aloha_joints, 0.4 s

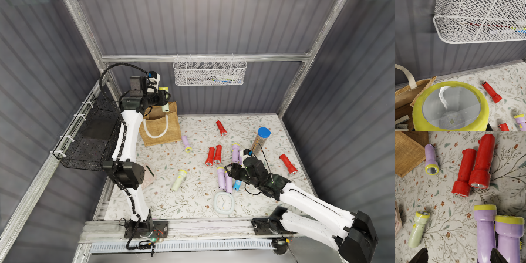R joints 40 54 34 -19 3 52, 233 -112 153, 60 47 -64, 1 -81 -59, 54. L joints -3 112 130 -48 23 -4, 530 209 385, 77 -43 -47, -35 -90 25, 42. Camera -120 57 903, 62 -1 -78, -2 -100 -1
[-0.060, 1.958, 2.267, -0.833, 0.393, -0.071, 0.47, 0.696, 0.950, 0.587, -0.327, 0.048, 0.900, 0.60]

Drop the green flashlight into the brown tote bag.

[-0.020, 2.108, 2.476, -0.942, 0.168, -0.025, 0.00, 0.749, 0.761, 0.557, -0.694, 0.149, 1.154, 0.59]
